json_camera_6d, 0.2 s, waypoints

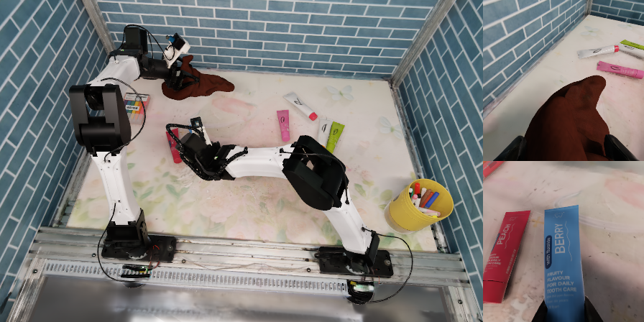R -127 -41 914, -24 -31 92, 95 -27 16, 27. L -161 -286 913, 82 -8 57, 41 77 -48, 65. Camera 830, 2 -51 -86
{"right": {"position": [-0.127, -0.041, 0.914], "rotation": [-0.196, -0.912, -0.361, 0.950, -0.268, 0.159], "gripper": 0.027}, "left": {"position": [-0.161, -0.286, 0.913], "rotation": [0.405, -0.627, -0.665, 0.412, 0.775, -0.480], "gripper": 0.065}}

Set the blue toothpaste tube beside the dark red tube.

{"right": {"position": [-0.154, -0.030, 0.927], "rotation": [-0.104, -0.919, -0.380, 0.985, -0.148, 0.088], "gripper": 0.010}, "left": {"position": [-0.161, -0.286, 0.913], "rotation": [0.405, -0.627, -0.665, 0.412, 0.775, -0.480], "gripper": 0.032}}
